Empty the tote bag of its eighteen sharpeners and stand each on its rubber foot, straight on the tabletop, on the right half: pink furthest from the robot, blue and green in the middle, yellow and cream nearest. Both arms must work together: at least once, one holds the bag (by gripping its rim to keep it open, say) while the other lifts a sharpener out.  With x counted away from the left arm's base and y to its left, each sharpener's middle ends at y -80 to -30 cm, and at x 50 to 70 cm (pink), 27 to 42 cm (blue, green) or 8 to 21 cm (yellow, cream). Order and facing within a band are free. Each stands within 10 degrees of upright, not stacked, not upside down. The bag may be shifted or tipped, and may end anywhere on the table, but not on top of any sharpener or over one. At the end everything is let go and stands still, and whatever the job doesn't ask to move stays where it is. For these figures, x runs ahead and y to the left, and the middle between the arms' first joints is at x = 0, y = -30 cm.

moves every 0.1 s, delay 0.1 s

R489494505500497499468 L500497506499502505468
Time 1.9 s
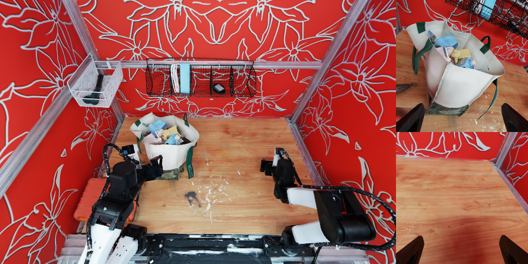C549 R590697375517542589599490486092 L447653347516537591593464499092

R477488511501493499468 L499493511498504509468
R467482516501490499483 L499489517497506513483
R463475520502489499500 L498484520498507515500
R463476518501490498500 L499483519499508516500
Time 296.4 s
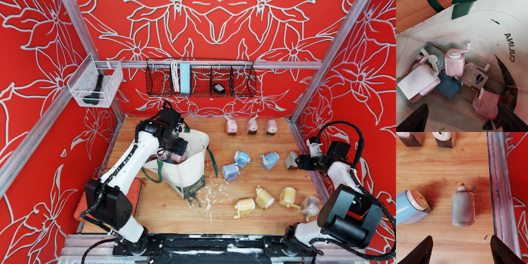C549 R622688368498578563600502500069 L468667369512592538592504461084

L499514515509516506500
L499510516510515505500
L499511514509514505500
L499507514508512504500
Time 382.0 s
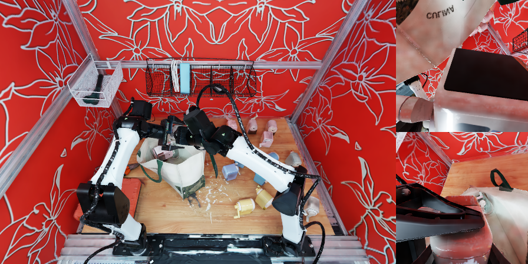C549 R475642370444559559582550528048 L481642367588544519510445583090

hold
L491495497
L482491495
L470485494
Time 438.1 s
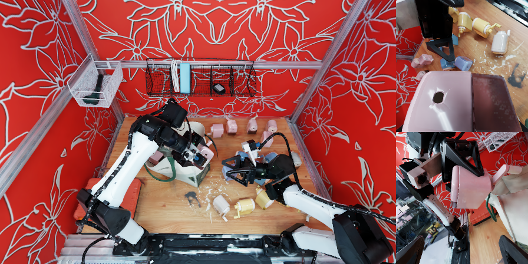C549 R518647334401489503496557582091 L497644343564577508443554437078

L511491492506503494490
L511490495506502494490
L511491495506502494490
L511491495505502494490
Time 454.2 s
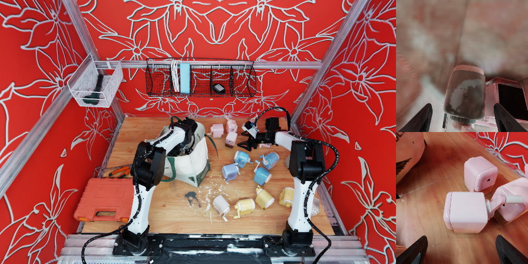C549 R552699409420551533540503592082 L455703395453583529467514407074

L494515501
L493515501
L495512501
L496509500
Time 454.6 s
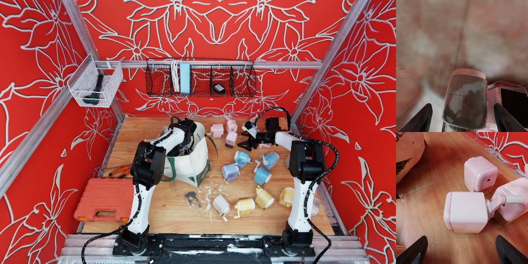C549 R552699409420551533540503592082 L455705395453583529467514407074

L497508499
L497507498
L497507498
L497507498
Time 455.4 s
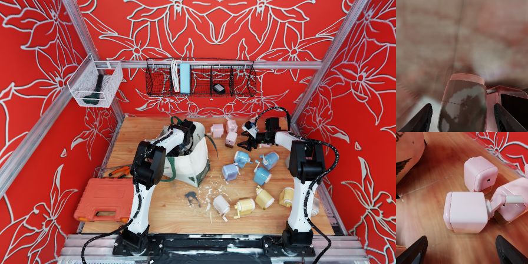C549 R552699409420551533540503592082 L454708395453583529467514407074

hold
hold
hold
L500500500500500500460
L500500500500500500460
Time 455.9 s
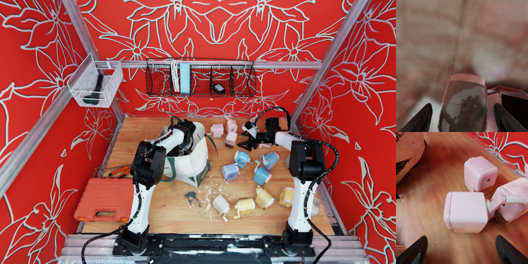C549 R552699409420551533540503592082 L454708395453583529467514407064

L500500500500500500460
L500500500500500500460
L500500500500500500460
hold
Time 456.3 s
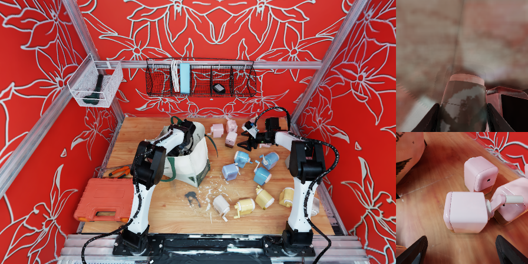C549 R552699409420551533540503592082 L454708395453583529467514407055

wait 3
R509491502499504501508 L505494497
R519481505498508502508 L510488494
R529471507496512504505 L514481492500499498490
R535461508495514505500 L516475491501497496490
R533454507496514506500 L518471492502497495490
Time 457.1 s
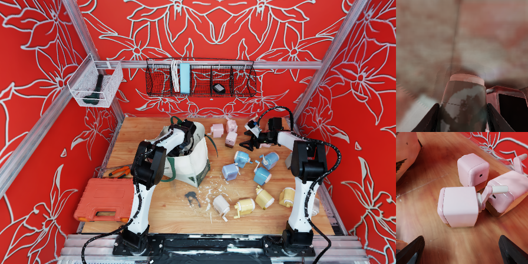C549 R557699411422551536546507589090 L455707394453584527467513406055

R532447505494516507500 L516465492503493489490
R533445502491517509500 L514459491504489483490
R532449498487518511500 L513452491505486479490
R531453496485519513500 L514446490506485476490
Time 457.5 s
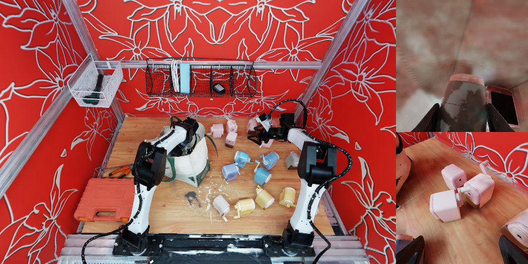C549 R569687413426549545559515579090 L460703392460589524473514405055

R525460492483518514500 L512442491506483475490
R519464490482517514500 L511443490506483474490
R514468490481516515500 L512445488505483474490
R511470489481515515500 L513447486505484474490
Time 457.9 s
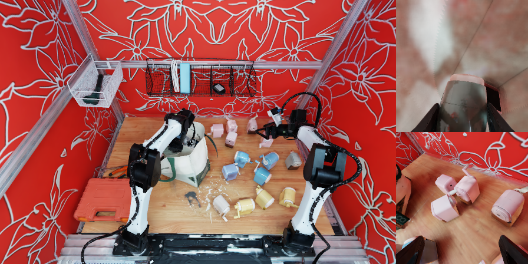C549 R577680413429549551569535563090 L463692390478595521491519402055

R508473489481514515500 L515446487505484473490
R506475488481514515500 L515445488505484473490
R503477488480513515500 L515444489505483472490
R502478487480512515500 L516444489505483472490
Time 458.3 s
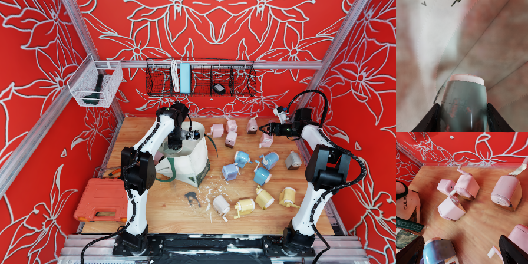C549 R580677410430550551571555544090 L466683387496598520511520403055

R500479488480512514500 L516444488505483472490
R498481487480512514500 L517444488506484472490
R496483487480511514500 L517443488506484471490
R494484487480511514500 L518442489507484471490
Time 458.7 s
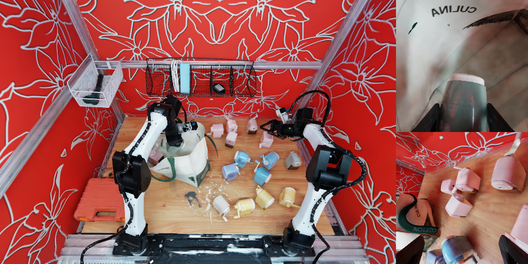C549 R581677408429552548567571521090 L469673385515597522531516406055

R493484487480511514500 L518443489506484471490
R491485487479510514500 L518445490506485471490
R489485487479510514500 L518447491506485470490
R488486487479509513500 L518447492506485470490
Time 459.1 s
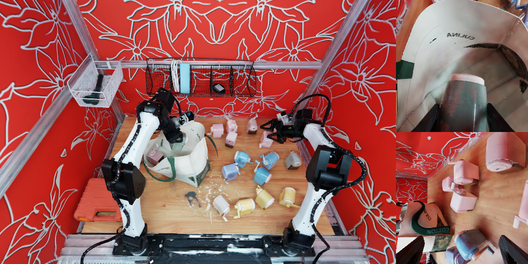C549 R580678405428554544559581497090 L472661382533591527548509413055

R487489487478509513500 L518445493507485470490
R485490487478509513500 L519442494508485470490
R483492487477508513500 L524441500511488473490
R482494487476508513500 L528440507513492476490
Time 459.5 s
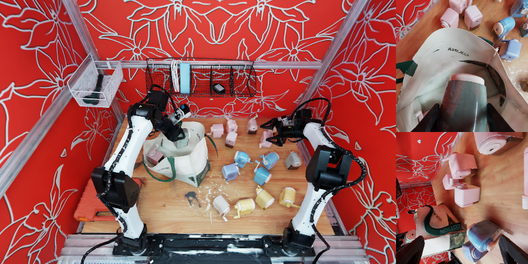C549 R578678402426555539549583474090 L475652380547581534562497422055

R483494488478507512500 L536445516517498482490
R485496489479507511500 L542449521520503488490
R486499490481506510500 L546449525522507492490
R487499491481506509500 L547456528522508494490
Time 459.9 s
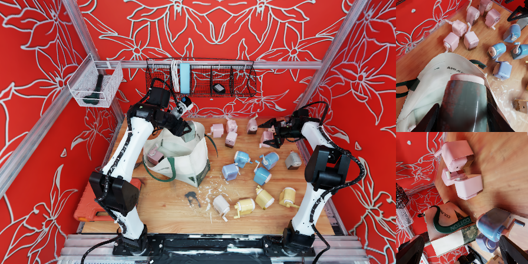C549 R575677399424555534538580454090 L483643383555572542564496424055

R487499491482506509500 L545465528521508496490
R486499491482506509500 L545470525521507498490
R489500493486504507500 L532470518518505498490
R489500492485504507500 L533471516519506498490
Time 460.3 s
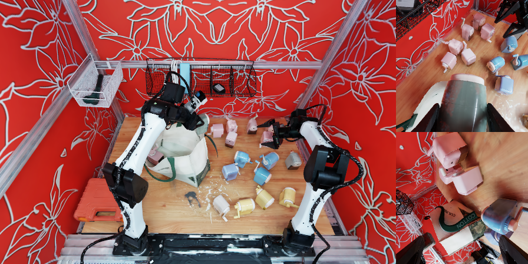C549 R572677398422555531530575441090 L497641390559567545558504418055

R489499492484504508500 L536473515520506498490
R487499492483505508500 L544475517521507499490
R487497491482505509500 L549483516520508500490
R487496491481505509500 L548487515519508501490
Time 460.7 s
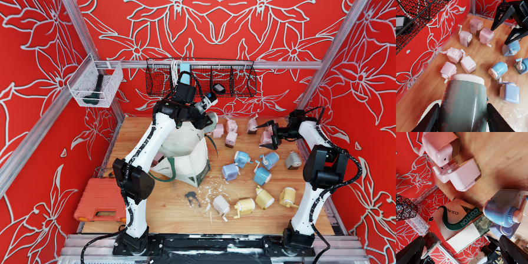C549 R570678396421555527523568430090 L507643393560565546552512415055

R487495491481505509500 L542488513519507501490
R488492491481506509500 L540490512518507502490
R489490490481507510500 L539491510518507503490
R490488491481507510500 L539493509518507503490
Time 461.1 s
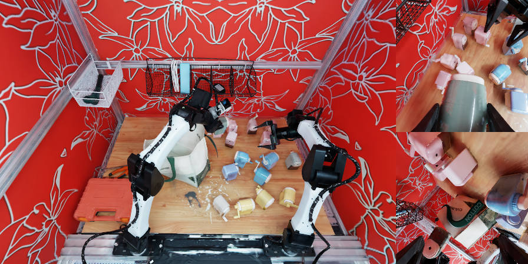C549 R568677395419553524514558420090 L520650395559567545543521412055

R491486492484506509500 L537498506517506504490
R493483493486506508500 L535501505516506505490
R493483493487505508500 L534504505516506506490
R494485494490504507500 L526496506514504503490
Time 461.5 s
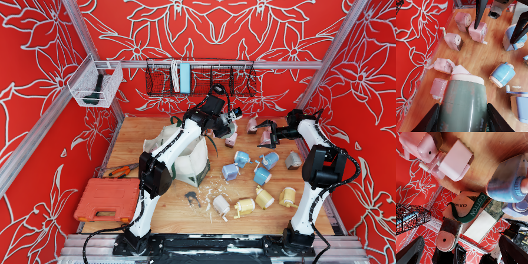C549 R567674394417551522505547412090 L530659394556570545534530411055

R495488494493502505500 L524498506513505504490
R495491495495501504500 L522495505514505504490
R496492495497501503500 L523496505514505504490
R496492496498500502500 L523495503513505504490
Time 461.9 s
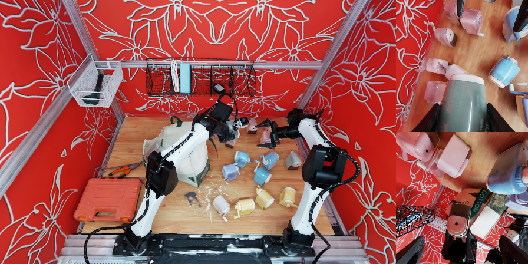C549 R566673393416549522501542409090 L535669393551574544525537410055

R496493496 L521490504511503501490
R497493496 L517486505511503500490
R497494497 L514483505511502499490
R498494498 L513482504510502499490
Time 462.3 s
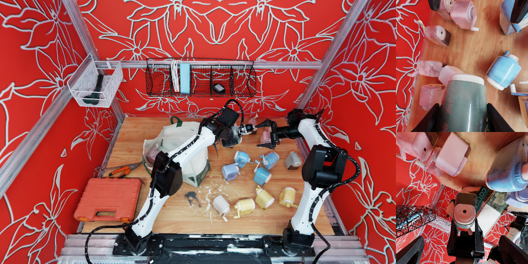C549 R566672393415549521501541409090 L538675392546577544518541411055

R498495499 L515483503510502499490
R499496499 L515485503509502499490
R500497499 L515485504508502498490
R500497499 L514483504508502498490
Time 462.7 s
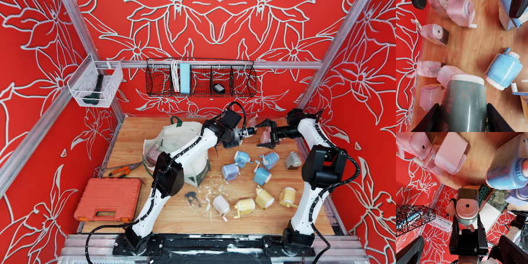C549 R565672392415548520501540408090 L540678392544578545515544411055

R500498500 L513482504508502497490
L511480503508502497490
L511479502507501496490
L511479503507501496490
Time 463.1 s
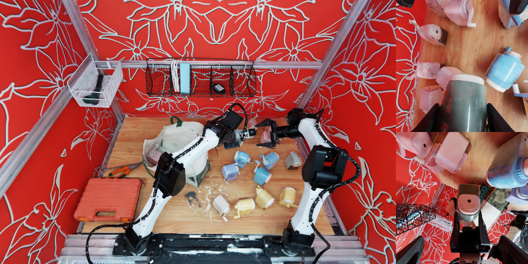C549 R565671392415548521501541409090 L540679392543578546513545412055

L510479503507501495490
L510479503506501495490
L510479503506501495490
L509480503506501495490
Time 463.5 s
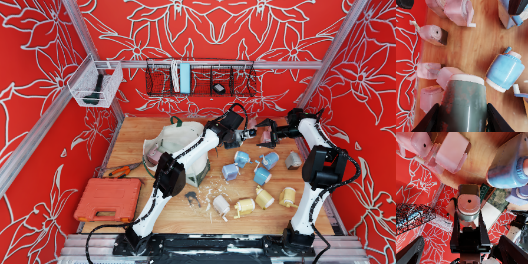C549 R565671392415548521501541409090 L541679392543578546512546412055

L508481503506501496490
L505484503504500496490
L502486503503500497490
L500489502
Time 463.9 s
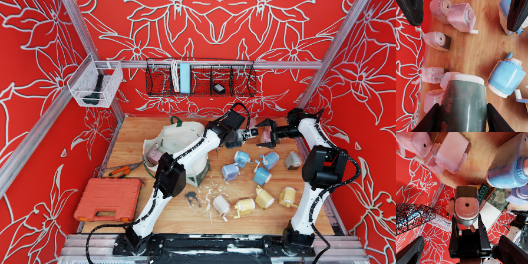C549 R565671392415548521501541409090 L543676392545575549512549414055

L499492501
L498495500
L498495500
L498495500
L499496499
L499496499
L499496499
L499496499
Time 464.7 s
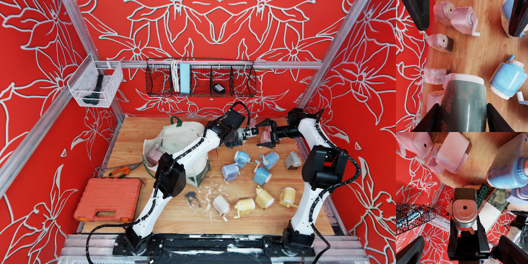C549 R565671392415548521501541409090 L544675393546574549513550414055

L499497499
hold
L500502499
L500503499
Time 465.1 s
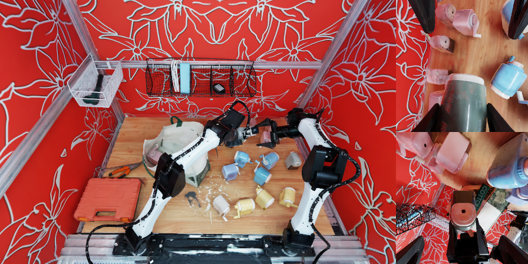C549 R565671392415548521501541409090 L544673392547573550513550414055

L500503499
L500503499
R494504501499499501500 L500503499
R487508502499498502500 L500503500
R478513503499497504500 L499503500
R472518505499496505500 L500503499
R470519507499497504500 L500503499
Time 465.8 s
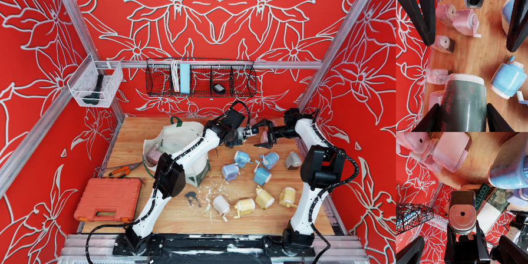C549 R561672392414547519503541409090 L544673392547573550513550414055

R470519509499499503500 L500503499
R473520510 L499503500
R477519510 L499503500
R484513511 L500503499
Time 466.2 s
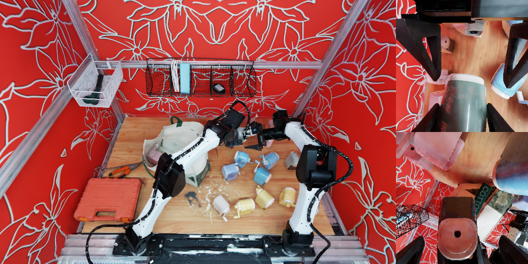C549 R550677393412546515505540408090 L544673392547573550513550414055

R489511510 L500503499
R495509508 L500503499
R499509505 L499502500
R501509504499501500460
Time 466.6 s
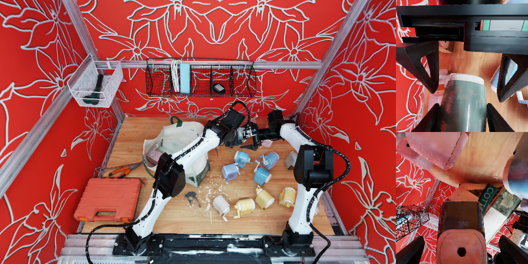C549 R546678395412544516504540409090 L543674392546573550513550414055

R501509503499501500460
R501509502499501500460
R501509502499501499460
R502507502500501499460
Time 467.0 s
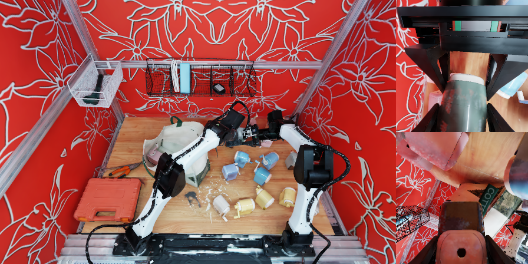C549 R546679395412544516503540408054 L543674393546573550513550414055

R502506503500501499460
R502506502 L501499499500500500520
R502505502 L501499500500500500520
R502505502 L501499500500500500518
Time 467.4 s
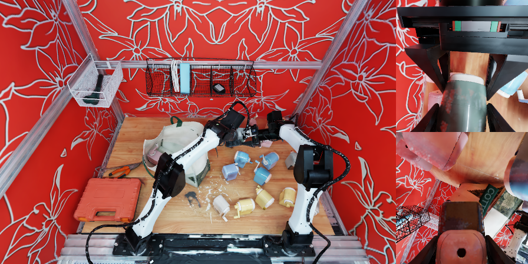C549 R546680395412544517503540408054 L543674393546574550513550414064

hold
R499497499
R499496499
R499496499 L495494495
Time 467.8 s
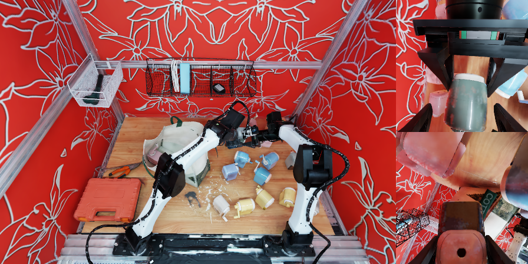C549 R546682395413546517503540408054 L543673393547573550513550415073

R499496499 L490489490
R499496499 L482480482
R499496499 L476474476499500502500
R508494496497502499490 L468479476499503508500
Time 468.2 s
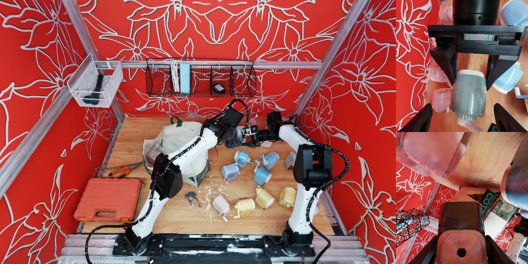C549 R546682395413546517503540408054 L541668390547572551513551415073

R516491492495505497490 L462488478500505514500
R516491493495505497490 L469504485499505514500
R527485490496509495490 L466509488499505517500
R534479485496511493490 L461506492501505518500
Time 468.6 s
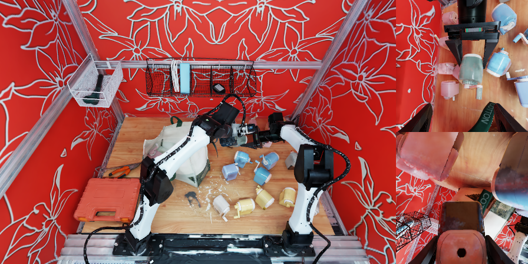C549 R549682394414547517501534406054 L534657383547572551507554416073

R537475482496512492490 L458501494502505518500
R540476479495513493490 L457490495505504517500
R540483476493514493490 L459483495507503515500
R539488473491513493490 L461483496507503514500
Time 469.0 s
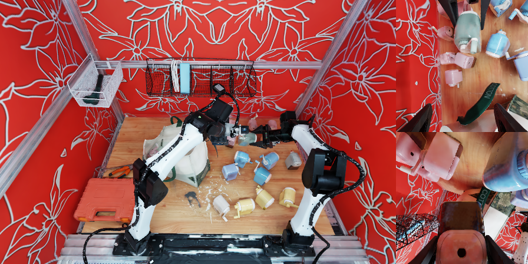C549 R560676391418552525491532406054 L523652381540575552496558419073

R539490472491514493490 L462480498508502513500
R538490470492514493490 L461480500508500513500
R538492468491514494490 L462478501509499512500
R538494467491514494490 L463475501510498511500
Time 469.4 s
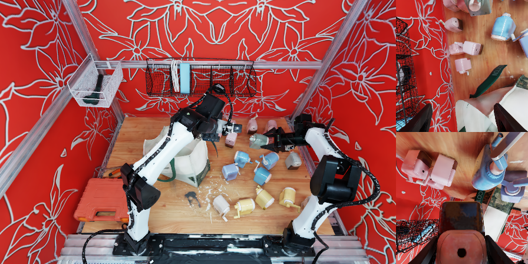C549 R572673383425557532479526406054 L514643380536573558489565425074

R538498467491515494490 L462472501511498510500
R537501465491515495490 L462470502511497510500
R525501473492510495490 L471481503508497509500
R524504475493510496490 L471483504507496509500
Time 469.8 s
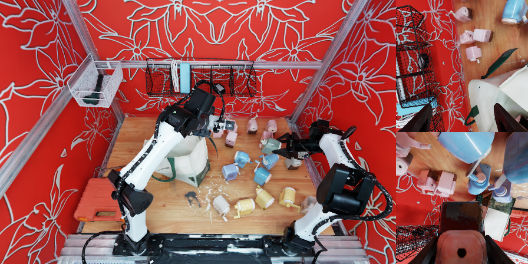C549 R585672375432562539465520408054 L504631380532567567486573434074

R525508474492511496490 L469485503507495510500
R530511469491513496490 L463481504509494510500
R525507475493511496490 L469484503507494508500
R522510477493509496490 L466484504508493509500
